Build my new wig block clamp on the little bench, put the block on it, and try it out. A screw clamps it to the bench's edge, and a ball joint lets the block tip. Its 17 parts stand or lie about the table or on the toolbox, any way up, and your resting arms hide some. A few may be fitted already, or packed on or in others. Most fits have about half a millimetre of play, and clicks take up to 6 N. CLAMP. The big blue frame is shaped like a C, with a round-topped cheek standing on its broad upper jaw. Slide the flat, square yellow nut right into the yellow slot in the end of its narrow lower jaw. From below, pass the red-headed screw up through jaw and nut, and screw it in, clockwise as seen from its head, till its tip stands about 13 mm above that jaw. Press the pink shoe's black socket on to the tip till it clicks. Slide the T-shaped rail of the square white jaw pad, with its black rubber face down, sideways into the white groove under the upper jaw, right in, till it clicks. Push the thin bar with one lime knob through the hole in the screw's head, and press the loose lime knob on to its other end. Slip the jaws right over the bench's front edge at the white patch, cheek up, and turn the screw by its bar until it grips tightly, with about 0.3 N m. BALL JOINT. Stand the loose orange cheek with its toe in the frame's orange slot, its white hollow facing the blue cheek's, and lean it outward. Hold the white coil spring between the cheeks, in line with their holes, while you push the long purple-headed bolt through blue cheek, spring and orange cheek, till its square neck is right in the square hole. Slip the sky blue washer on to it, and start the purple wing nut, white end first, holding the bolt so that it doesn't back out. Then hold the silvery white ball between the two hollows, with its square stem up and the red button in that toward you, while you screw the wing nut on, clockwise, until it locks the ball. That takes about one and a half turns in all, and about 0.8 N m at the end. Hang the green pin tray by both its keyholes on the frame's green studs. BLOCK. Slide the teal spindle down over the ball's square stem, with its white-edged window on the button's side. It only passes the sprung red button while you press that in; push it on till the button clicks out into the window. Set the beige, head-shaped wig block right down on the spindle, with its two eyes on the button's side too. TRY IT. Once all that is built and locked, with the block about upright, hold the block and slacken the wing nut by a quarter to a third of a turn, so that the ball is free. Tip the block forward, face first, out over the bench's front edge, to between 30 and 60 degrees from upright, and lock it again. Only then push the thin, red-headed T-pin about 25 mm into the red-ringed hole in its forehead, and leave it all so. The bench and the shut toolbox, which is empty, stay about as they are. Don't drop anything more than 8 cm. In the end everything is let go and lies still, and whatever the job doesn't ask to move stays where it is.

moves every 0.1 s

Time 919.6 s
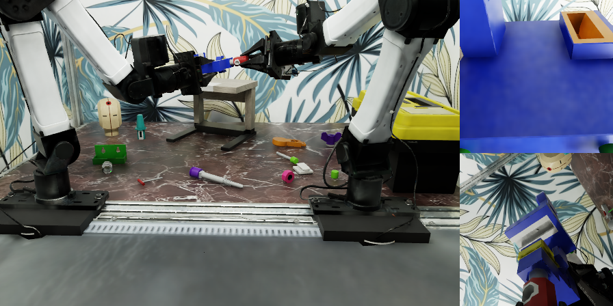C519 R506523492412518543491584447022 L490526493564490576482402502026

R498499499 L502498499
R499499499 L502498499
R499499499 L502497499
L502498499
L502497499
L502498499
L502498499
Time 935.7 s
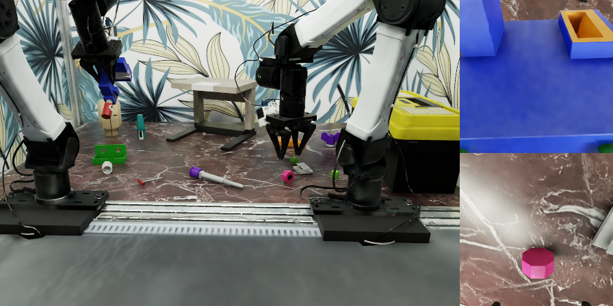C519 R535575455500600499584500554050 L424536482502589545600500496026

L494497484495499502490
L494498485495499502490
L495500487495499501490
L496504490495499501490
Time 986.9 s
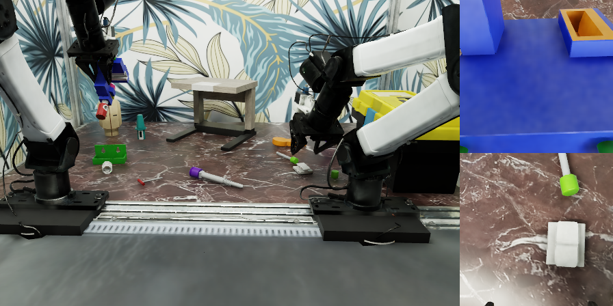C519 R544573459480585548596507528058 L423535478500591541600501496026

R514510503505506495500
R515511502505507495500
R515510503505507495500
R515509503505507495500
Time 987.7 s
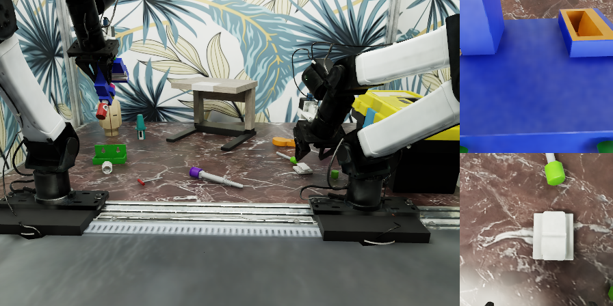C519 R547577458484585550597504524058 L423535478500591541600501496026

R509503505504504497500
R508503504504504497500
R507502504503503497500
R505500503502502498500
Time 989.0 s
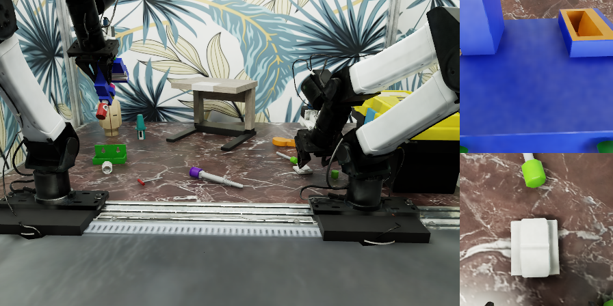C519 R550583462490584553598500519058 L423535478500591541600501496026

R491505520506497503500
R492503516505497503500
R493502511504497502500
R494503507502497501500
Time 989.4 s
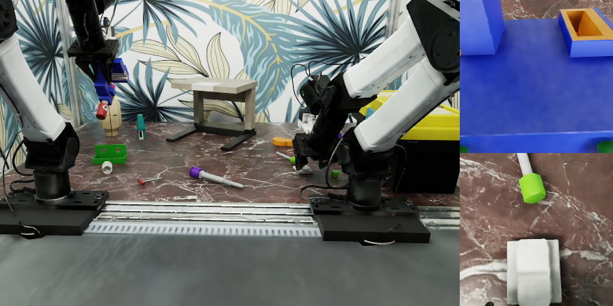C519 R549586466490583556598500519058 L423535478500591541600501496026

R495505505
R496507503499497501500
R496508501498497501500
R496507501498497500500
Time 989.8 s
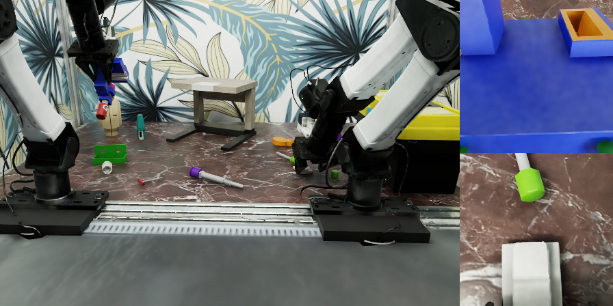C519 R549588466491584554598499518058 L423535478500591541600501496026

R496505501499497501500
R496502501
R496500500
R496500500
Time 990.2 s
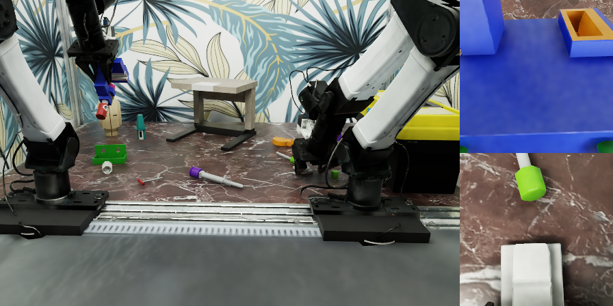C519 R549589467490584554598499519058 L423535478500591541600501496026

R496500499
R496500499
R497501499
R498501499
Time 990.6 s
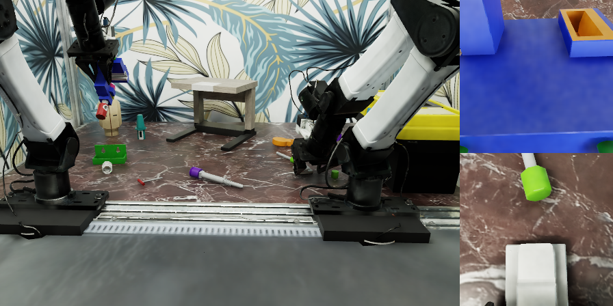C519 R549589467489584554598500520058 L423535478500591541600501496026

hold
hold
R500501500500500499460
R500501500500500499460
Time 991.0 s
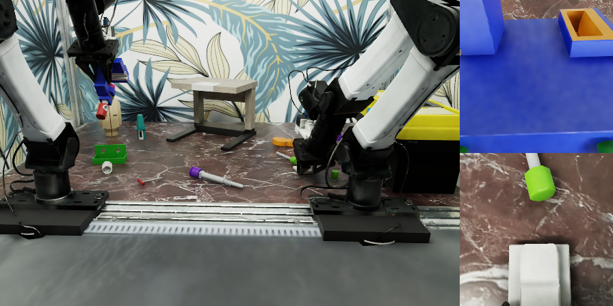C519 R548589467488584554598500521038 L423535478500591541600501496026

R501500500500500499462
R501500499499501500464
R501500499499500500464
R500500499499500500464
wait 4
R501500495498500499490 L511502510503504497490
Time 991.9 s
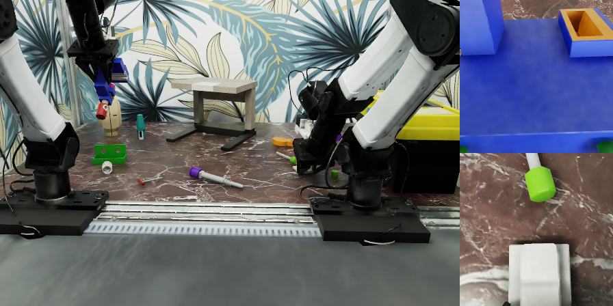C519 R548589467488584554598500521037 L423535478500591541600501496026

R503499492496500498490 L523505519505507494490
R504499488494500498490 L533507528508510491490
R504499490494501498490 L529505524506509492490
R501489494495501498490 L531505526507510492490
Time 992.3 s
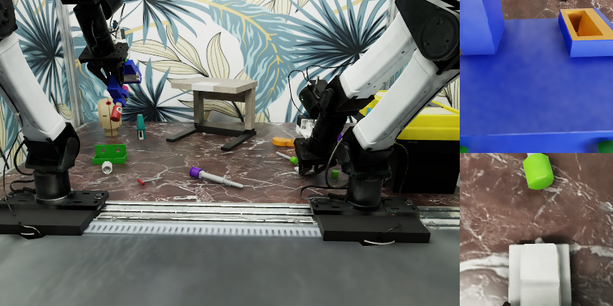C519 R549589464489586550598500521037 L430537483509588546599495489026

R498480497497501498490 L534506527508512492490
R496471499498502498490 L541509530509515490490
R497475502 L533506524507512492490
R491473503499504499490 L535504524508512491490
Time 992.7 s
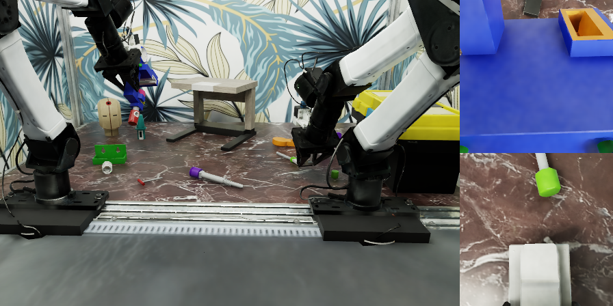C519 R547582464490588547597499522037 L438541489520585548597490479026

R486471501497505498490 L539502524510514490490
R481467503497505499490 L542503524510515490490
R479464503499506499490 L545505522509516490490
R480466500498508498490 L545503521510516489490
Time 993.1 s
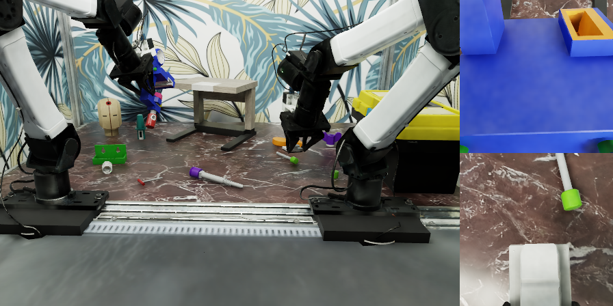C519 R539572464491589544597499524037 L448545494531581550593485466026

R479467498498508498490 L545500519511516489490
R479466497498508498490 L545499516512517488490
R480466494499509497490 L546497515512517488490
R481467493500508497490 L545497513512517488490
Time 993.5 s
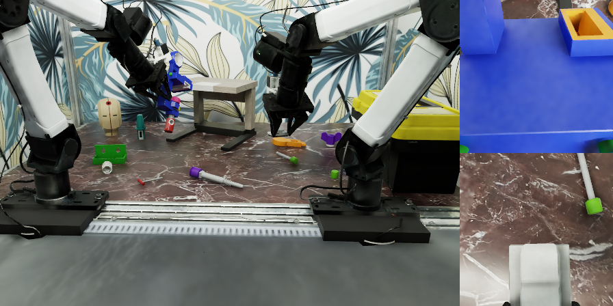C519 R529562463492591541597498523037 L459549496544575549586480453026

R482467491501508497490 L545496510512517487490
R483467490502508496490 L545495507513518487490
R483468490502508496490 L544494505513518487490
R482468488503508497490 L543492503513518487490
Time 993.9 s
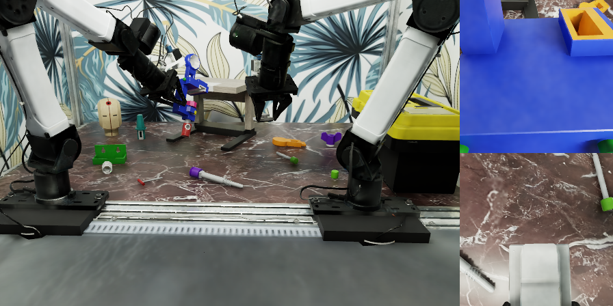C519 R520552458494591541598497521037 L469552497556568547577477441026

R482469487503508499490 L542490502513518487490
R481469486503507499490 L541489500513518487490
R489477492503506499490 L533488501511515488490
R495486499504506500490 L536489495513517487490
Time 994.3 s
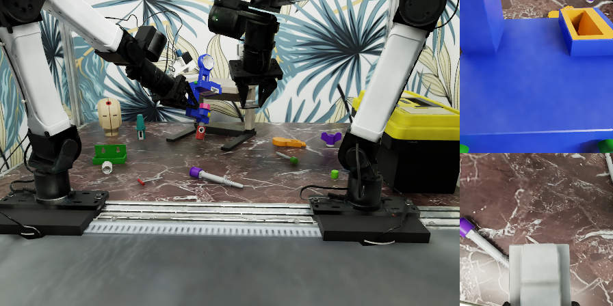C519 R512544454494591541598497520037 L478554496566561544568476431026

R500492505505506501490 L541490490514520486490
R500493506505505501490 L547491483516524484490
R499493506505503501490 L548491479516526483490
R498494505505502501490 L543484478518525482490
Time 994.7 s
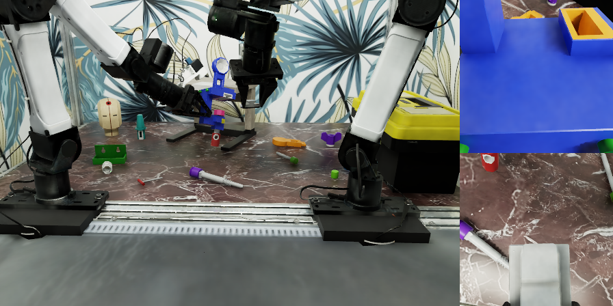C519 R513544454495591541599498517037 L488558490578552535552476418026

R498494505504502501490 L540477478519524481490
R498494505504502501490 L535475479518522482490
R499494505504502501490 L531477479517520483490
R498494505504502501490 L522480485513515487490
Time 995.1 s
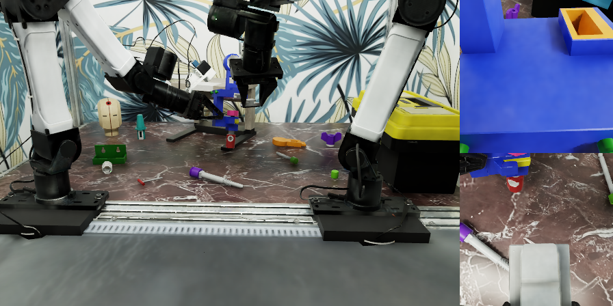C519 R513543454495590543599497516037 L496556483588540526536480409026

R498495504503501501490 L517485484511514489490
R499497503 L515487485510513490490
L515489484509512491490
L513490486507511492490
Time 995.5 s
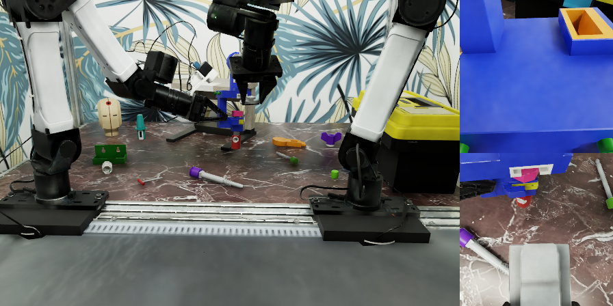C519 R512542455495589545599497515037 L498556480591535521528483406026

L511490487507510493490
L510490489507509493490
L510492488507509493490
L510493486506510494490
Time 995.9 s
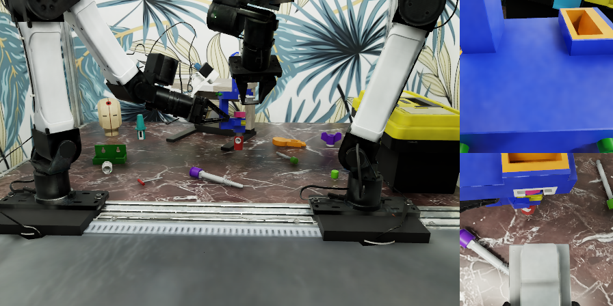C519 R512542455495589545599498515037 L500556478593532519525484404026

L509494486506510494490
L509492488506509494490
L508491491505508494490
L507491493505507494490
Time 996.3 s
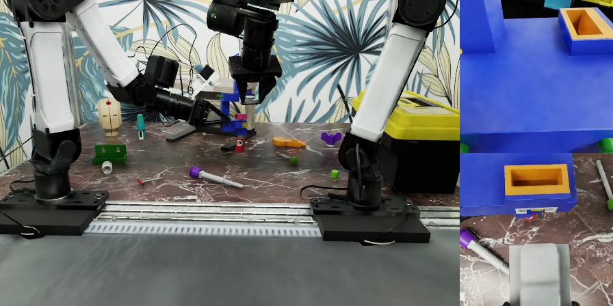C519 R512542455495589545599498515037 L500557476594531516522485403026

L506491494504506495490
L506491494504506495490
L506492494504506495490
L505493495504505496490
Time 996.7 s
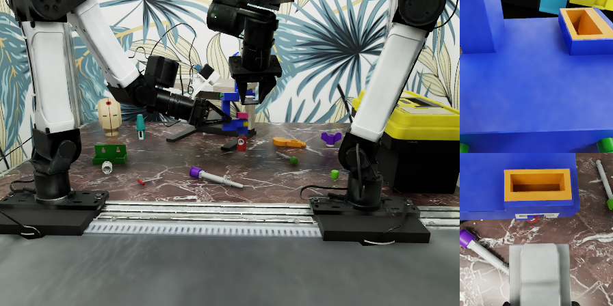C519 R512542455495589545599498515037 L501556475594529514519486403026

L504494496503504497490
L502495498502502498490
L501498500
hold
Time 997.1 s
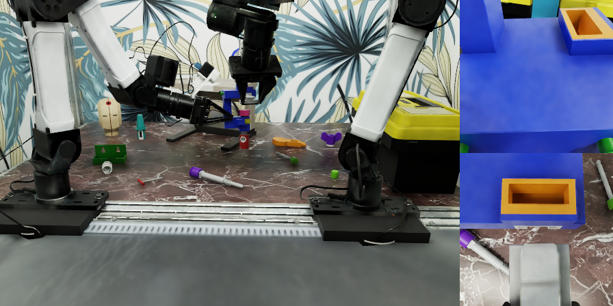C519 R512542455495589545599498515037 L502554474596526512515488402026

hold
hold
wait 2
R499500502500501500509
R499500504
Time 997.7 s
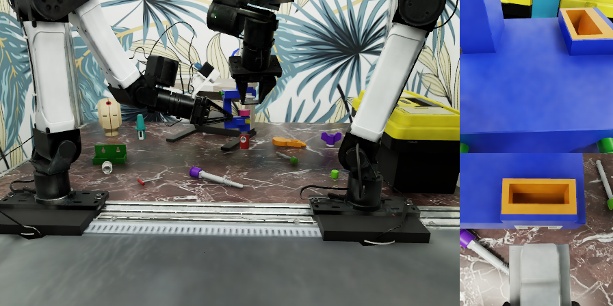C519 R512542455495589545599498515038 L502554474596526512515488402026

R498499506499501501500
R497499507
R497498505
R496498503
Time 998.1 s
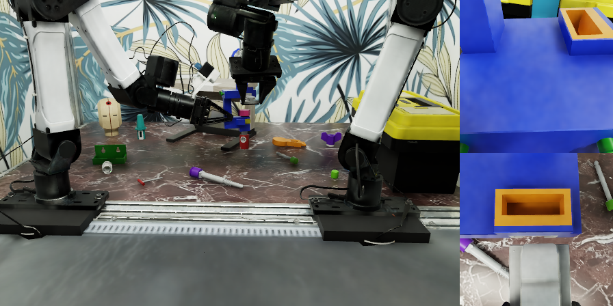C519 R512543457496589545599498514038 L502554474596526512515488402026

R496497501
R496497501
R497497501
R497498501
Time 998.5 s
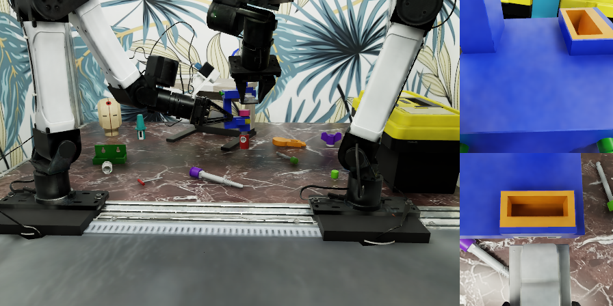C519 R512542457495589545599498514038 L502554474596526512515488402026

R498499501
hold
hold
hold
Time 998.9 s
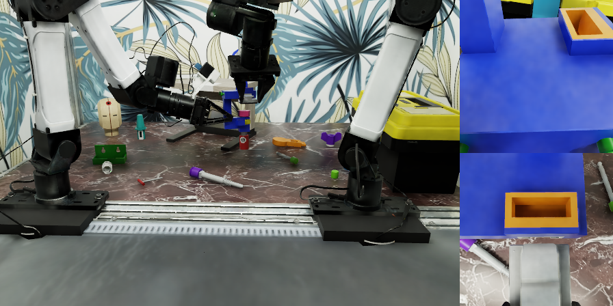C519 R511542457495590544599499515038 L502555474596526512516488402026

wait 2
R500500501
R499500502
R499501503500500501500
R500501503
R500501503
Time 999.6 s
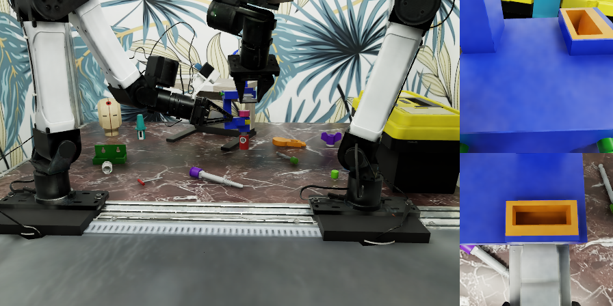C519 R511542458494590544599500514038 L502555474596526512516488402026

R500502502
R500501503
R500501504
R499502505
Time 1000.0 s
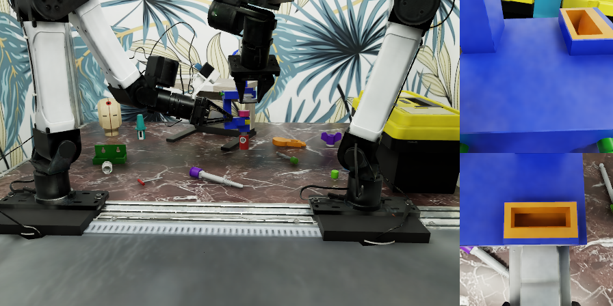C519 R511542458494590543599500515038 L502555474596527512516488402026

R498501507
R498501507
R498501507
R498501507
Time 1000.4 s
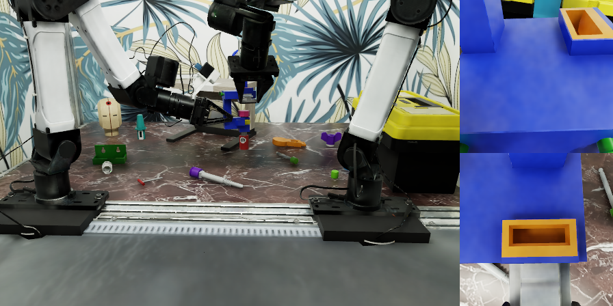C519 R511543461494590544599500514038 L502555474596527512516488402026

R498501507
R499501507
R499500506
R499500504
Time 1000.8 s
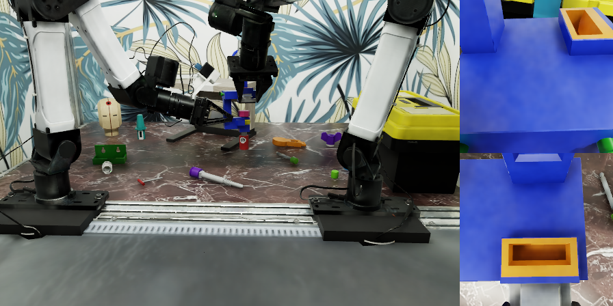C519 R511543463494590544599500514038 L502555474596527512516488402026

R499500502
hold
hold
hold
R500500501500500500490 L490495510496497497490
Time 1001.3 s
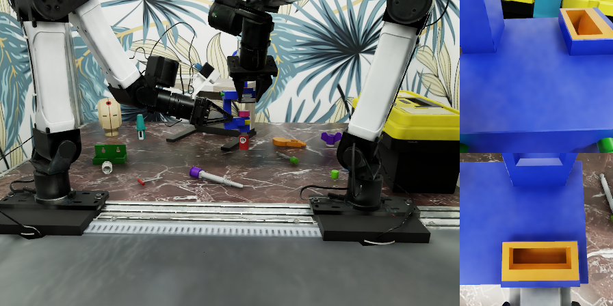C519 R511543463494590544599500515038 L502555474596527512516488402026

L481490521493494494490
L479489522492494494490
R503502498 L472487529490490492490
R507502495 L467484536488486491490
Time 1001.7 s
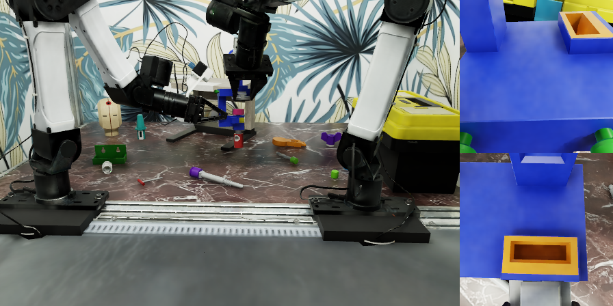C519 R507542466489588547599504516037 L498553477597523510514483403026

R510503493498502497490 L467484537488485491490
R515506490496502494490 L462485541486481492490
R520509487495501491490 L455487547483477492490
R524512485493500489490 L457490546484476494490
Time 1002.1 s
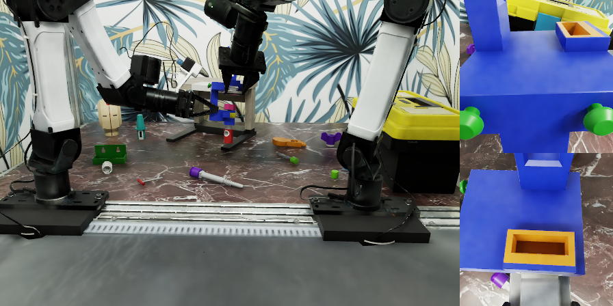C519 R502538469481583552598513514038 L492550479598517508512475404026

R530516482492500486490 L451500542484472499490
R535519478490499483490 L445511539482467503490
R539522476489499480490 L442520528485466508490
R545523476489500477490 L442530519487466511490
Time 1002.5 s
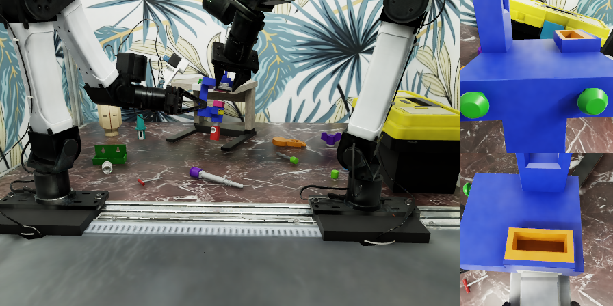C519 R496537469472581551596522517037 L485548478598515514518473405026

R551524477490501475515 L451531522487468511490
R557523481492503473515 L460530529488471510490
R561522485494505472510 L467528533489474509490
R536511492498503484500 L484515517494485505490
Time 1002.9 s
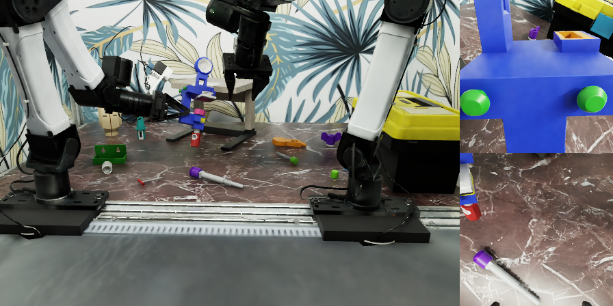C519 R508542464491589544599503515051 L473555486590526536544467416026

R515505497500501493500 L496507503497495502490
R502502500 L498504500498498501490
R498491495501500501500 L498501500
R499482489500500500500 L499500500
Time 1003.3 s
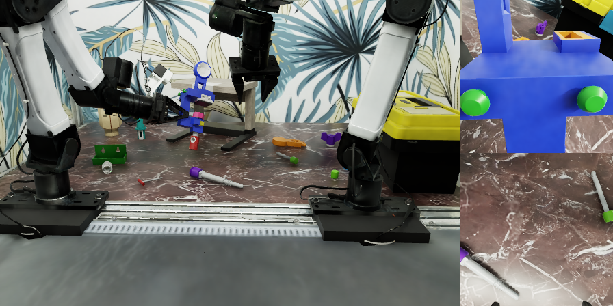C519 R513543463497590543599496514051 L473556486588528538546465418026

R495471489503501504500
R488461491506502509500 L500498500
R480469501509505516500 L500497500
R476479510511508521500 L500497500
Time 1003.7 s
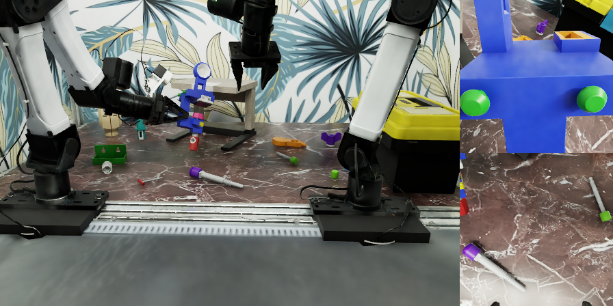C519 R512534460494587548599501511051 L472557486588529538547465419026

R473486516513510524500 L500497500
R469490518514511526500 L500497500
R468488518514511527460 L500497500
R467485518514511529460 L500497500
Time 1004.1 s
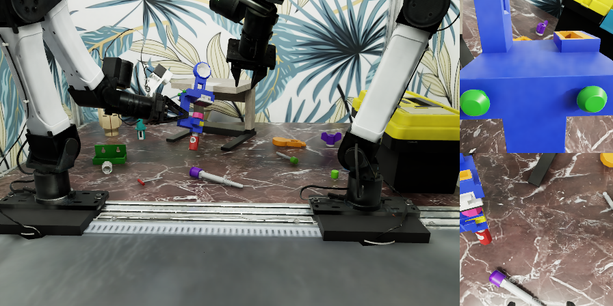C519 R508534464486581558599515503032 L472557486588528538547465419026

R469482518514511530469 L500498500
R471480517514511530489
R473478515513511530500
R474477514513511531500
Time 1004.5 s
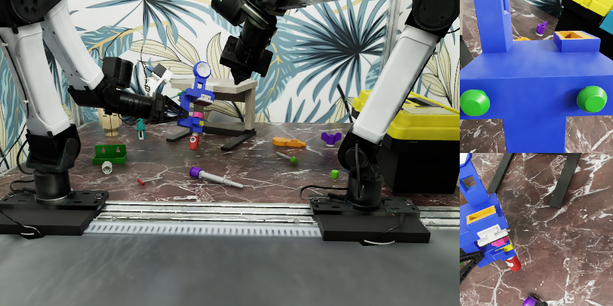C519 R504533468477568570592538494000 L472556486588528538547465419026

R477476512512510531500
R479475512512510532500
R481474510511509532500
R482473509511509533500
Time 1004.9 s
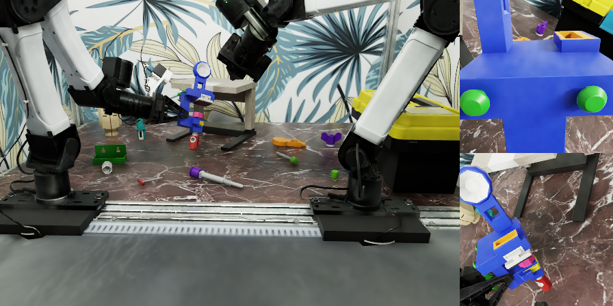C519 R502530471471555579580559489000 L472556486588528538547465419026

R484473508511509533500
R486472507510509533500
R488471506510508533500
R490471504509508534500
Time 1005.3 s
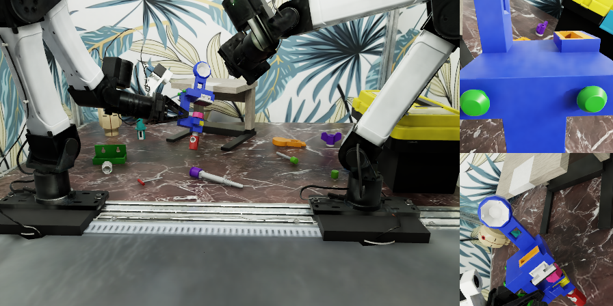C519 R501528473468542585565575487000 L472556486588528538547465419026

R492471503509507534500
R493471501508506534500
R482484505506502532500
R470498508504499531500
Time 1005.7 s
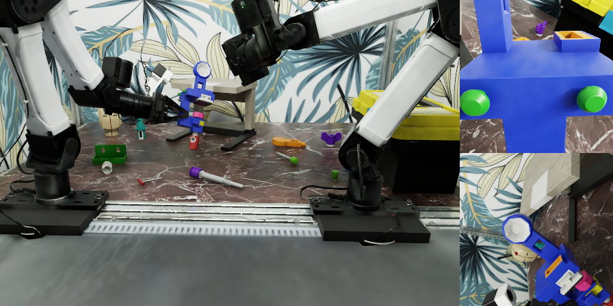C519 R501525474466527590541590488000 L472556486588528538546465418026

R465505509502496526500
R463505508502494525500
R465498507504493527500
R470496506504494525500
